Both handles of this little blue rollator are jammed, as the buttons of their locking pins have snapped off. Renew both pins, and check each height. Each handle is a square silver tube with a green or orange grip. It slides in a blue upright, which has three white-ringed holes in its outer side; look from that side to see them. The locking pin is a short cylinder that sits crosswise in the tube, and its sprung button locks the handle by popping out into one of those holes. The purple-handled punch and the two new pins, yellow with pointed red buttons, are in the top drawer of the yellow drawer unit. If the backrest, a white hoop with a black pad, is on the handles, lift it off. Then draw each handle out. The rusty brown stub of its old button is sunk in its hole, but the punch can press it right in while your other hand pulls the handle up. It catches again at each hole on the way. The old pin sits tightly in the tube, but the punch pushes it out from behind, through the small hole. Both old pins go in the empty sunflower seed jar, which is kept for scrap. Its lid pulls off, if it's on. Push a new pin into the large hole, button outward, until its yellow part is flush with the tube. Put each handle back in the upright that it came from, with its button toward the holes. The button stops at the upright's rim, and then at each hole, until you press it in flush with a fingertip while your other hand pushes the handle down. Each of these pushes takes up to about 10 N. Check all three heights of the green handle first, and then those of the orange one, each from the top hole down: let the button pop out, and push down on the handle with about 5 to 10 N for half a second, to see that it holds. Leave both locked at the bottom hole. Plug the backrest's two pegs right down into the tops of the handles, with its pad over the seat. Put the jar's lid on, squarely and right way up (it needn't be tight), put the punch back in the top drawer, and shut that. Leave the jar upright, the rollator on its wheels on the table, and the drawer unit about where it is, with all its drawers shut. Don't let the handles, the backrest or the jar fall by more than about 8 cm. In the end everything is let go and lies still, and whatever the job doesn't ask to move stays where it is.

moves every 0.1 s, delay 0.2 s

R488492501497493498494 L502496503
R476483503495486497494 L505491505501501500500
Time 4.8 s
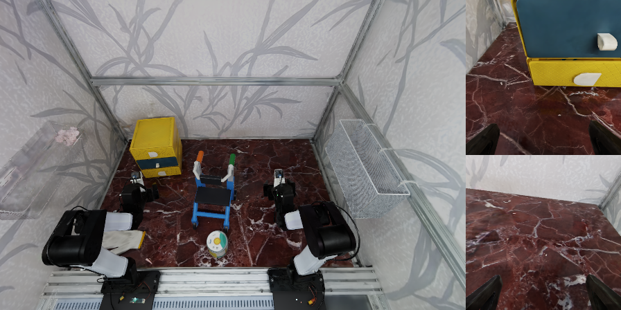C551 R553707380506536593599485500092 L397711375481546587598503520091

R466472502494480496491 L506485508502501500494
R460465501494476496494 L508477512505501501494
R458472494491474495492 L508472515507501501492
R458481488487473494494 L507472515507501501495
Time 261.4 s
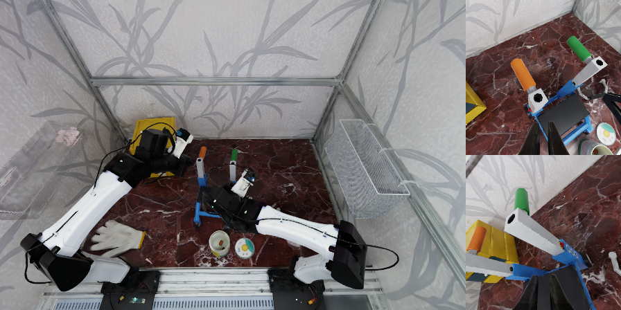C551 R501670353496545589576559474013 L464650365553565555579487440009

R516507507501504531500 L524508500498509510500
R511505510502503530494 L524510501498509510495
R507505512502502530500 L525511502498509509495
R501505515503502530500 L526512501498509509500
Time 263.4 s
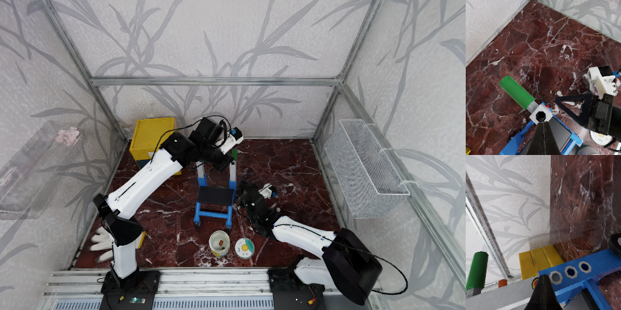C551 R511684364478531593499595468000 L499651368556574538558498418000

R499501503 L496509497498501503500
R499501502 L496509497498501503500
R499501501 L496509497498501503500
L497507497498500503500
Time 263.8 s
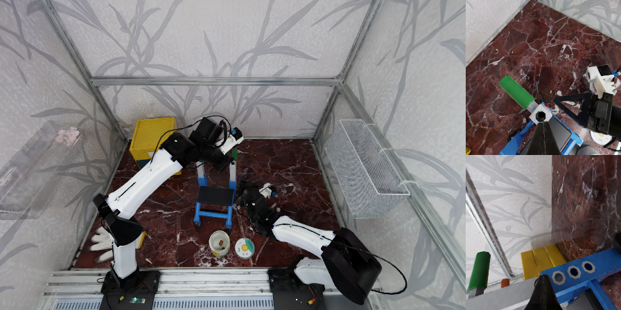C551 R510684365477530593497595469000 L499652368556574538558499418000

L497504498
L498501499
hold
hold
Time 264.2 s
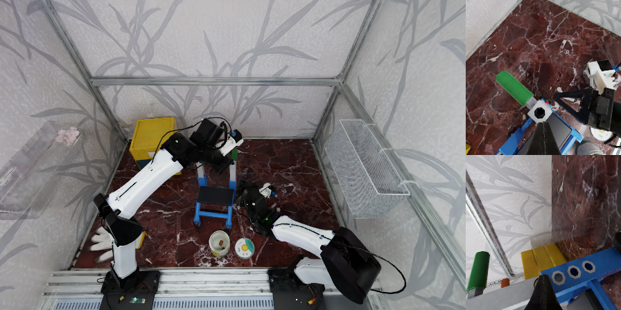C551 R510684365476530593497595469000 L498654367554576536557499418000

hold
hold
R497500504500499500500 L503500503
R495500506 L504501505
R493498508501497500500 L505501506
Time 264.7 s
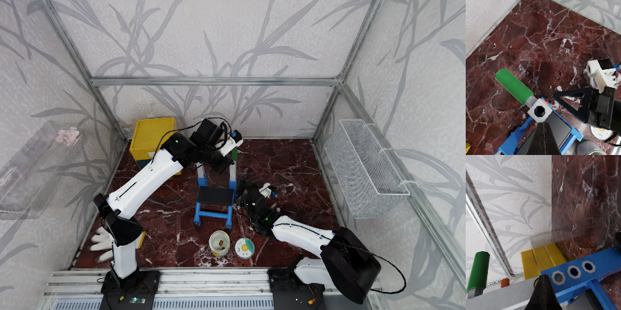C551 R510684365476530592497595469000 L498654367553577536557499418000

R492493507502497501500 L505501506
R492489509503497502500 L505500507
R492489510503498501500 L505500508
R492489512503498501500 L506500509
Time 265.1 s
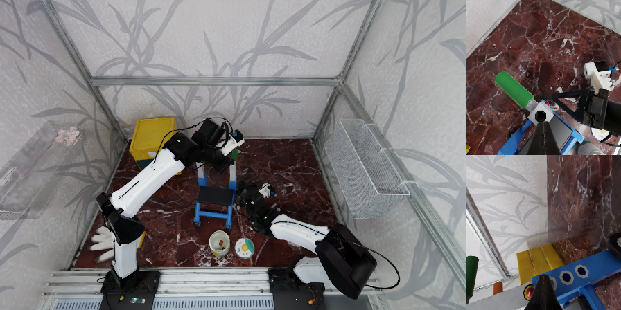C551 R510687366476532591498594466000 L499655368553577536557499418000

R493489510503499500500 L505501507
R494488507503499501500 L503500505
R495487505503499501500 L501500503
R495487504503499501500 L501498502
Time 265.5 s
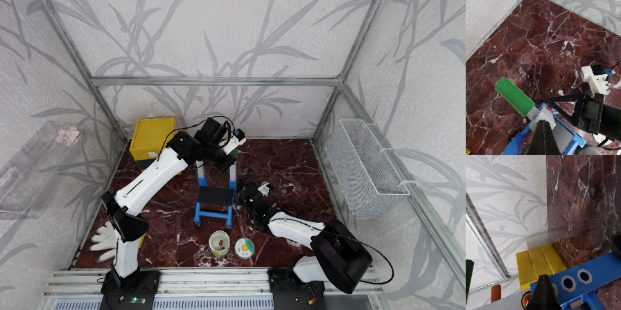C551 R509688368475533591498594466000 L501655369553577536557499418000

R496487504503499500500 L501498502
R496487504503499500500 L501498502
R497490503 L501499502
R498495502
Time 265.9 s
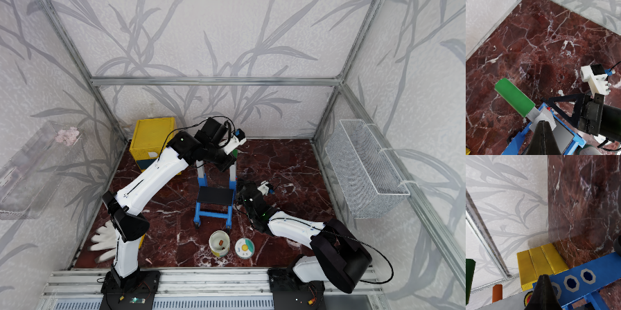C551 R508687369475532591498594467000 L501655370553577536557499418000

R498497500
R499497500
R499498500
R499498500
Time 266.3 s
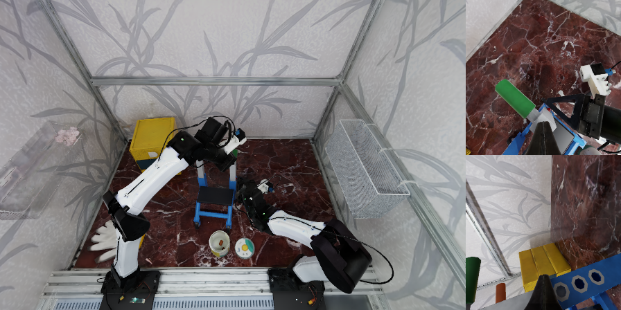C551 R508685370474531592498595468000 L501655370553577536557499418000

R499498500
hold
hold
hold
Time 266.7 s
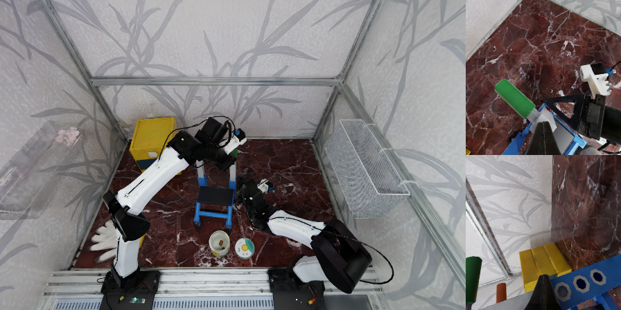C551 R508685370474530592498595468000 L501655370553577536557499418000

hold
R499500500
R498500499
R496499500
R495500500
R493500500
R491502500
R490504499
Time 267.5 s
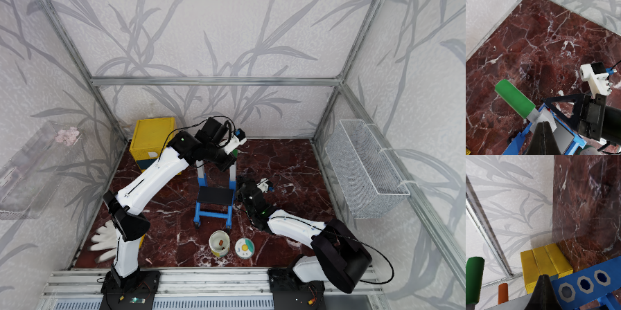C551 R507684370475530592498595469000 L501655370553577536557499418000

R489503499
R487502498499497502500 L500499500
R485502497499495503500 L501498501
R485502496499494503500 L501500501
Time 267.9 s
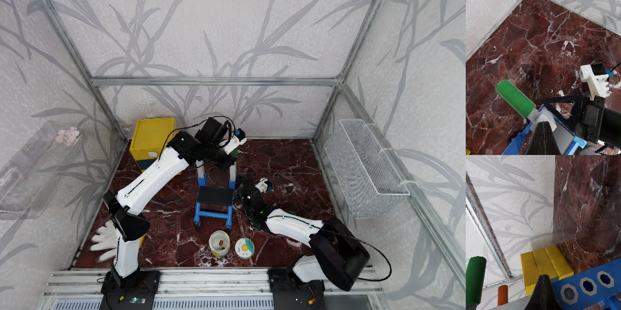C551 R507684371478530593499595469000 L501655370553577536557499418000

R485502495499493503500 L501501501501500499500
R485501495499494503500 L500508500
R485501495499494503500 L500511499
R485502495499494503500 L497510497499500501500
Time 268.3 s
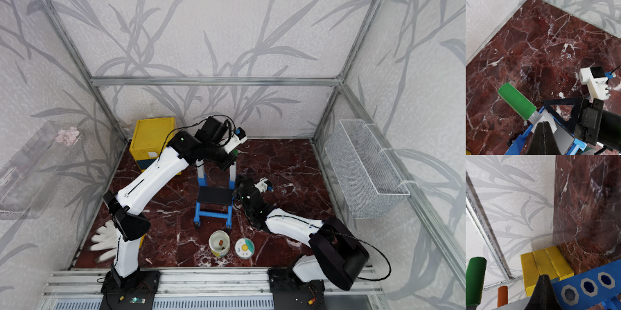C551 R507684371478530593499595469000 L502655371554576537557499418000

R485502495499494503500 L495504496499500501500
R485502495499494503500 L494508495
R486502496499494503500 L494511495498500502500
R488502496499494502500 L496514496
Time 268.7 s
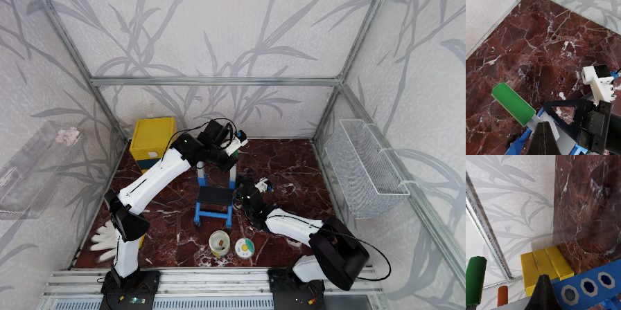C551 R507684371478530593499595469000 L502658371554576536557499418000

R491503496499495501500 L497516497499500501500
R500503495499495501500 L496519497
R509503495499496501500 L496522497499500501500
R510502495499496501500 L492532493494500506500
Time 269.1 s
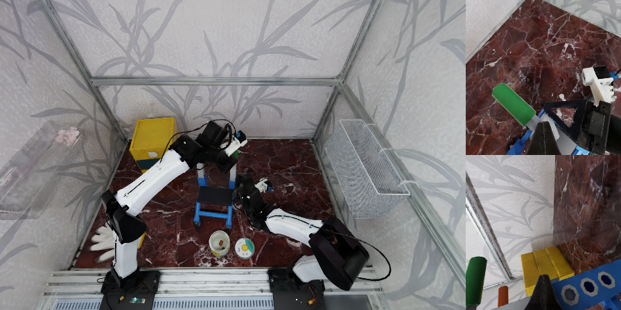C551 R507684371478530593498595469000 L502658371556574538557499418000

R510502495 L489543489490500510500
R513504498500502499500 L484556486485500515500
R513505499500503498500 L480569481481500519500
R513505499500503498500 L480569481481500519500
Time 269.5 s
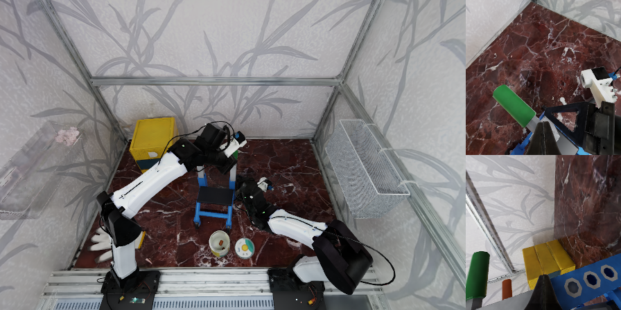C551 R506683370472529591497595469000 L503658371558571540557500417000

R512508500501504498500 L478578480478499522500
R512507500501504499500 L480569482481499520500
R511510500501504499500 L479565481481499520500
R510515501501504498500 L480564482482499519500
